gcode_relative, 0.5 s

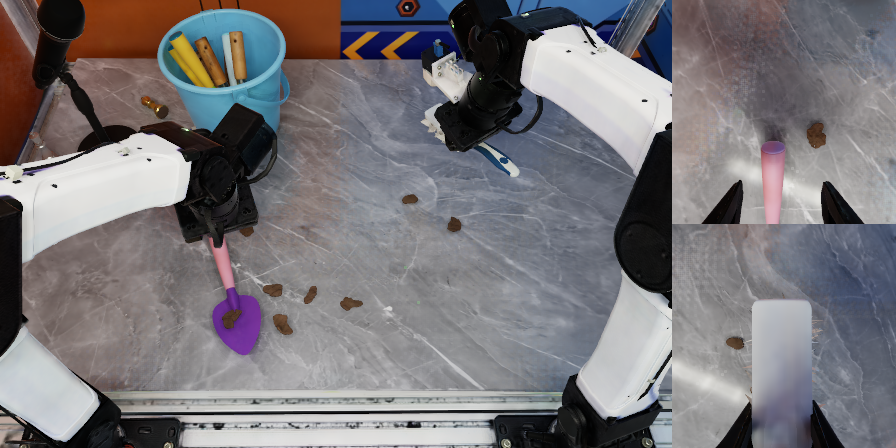R 408 -191 154, 33 2 -94, 50 -85 16, 32. L 306 175 84, 35 17 -92, 35 -94 -4, 54. Camera -116 4 720, 55 -1 -84, -1 -100 0

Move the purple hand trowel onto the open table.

T1 G91 G1 X0.0 Y0.0 Z0.0 A0.0 B0.0 C0.0 S0.0
T2 G91 G1 X9.4 Y0.6 Z1.3 A-2.8 B11.2 C1.3 S58.3
